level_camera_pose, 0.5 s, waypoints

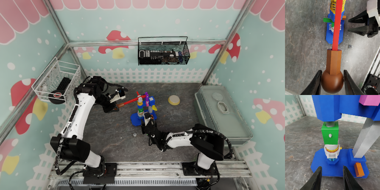R 16 777 404, -35 34 87, 93 1 37, 37. L -163 633 414, 43 88 20, 42 1 -91, 37. Camera 883, 0 78 63, 100 0 0
R504694351465534587593501537037 L459658353543588520542501409037

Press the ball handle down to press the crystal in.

R504694351464534587593501537037 L458662352539591515542497409025
